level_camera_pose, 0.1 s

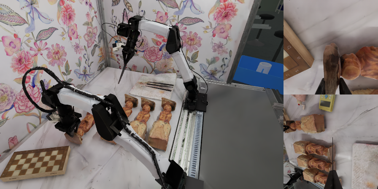R -104 439 932, -31 87 -39, 36 49 80, 2. L -331 600 517, -5 100 3, 34 -1 94, 23. Camera 675, -1 59 80, 100 1 0
R474610483469587461536549580002 L417650379495600503534499594023

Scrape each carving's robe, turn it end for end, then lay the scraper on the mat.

R474610483469587461536549579000 L417649380494600503533499595000
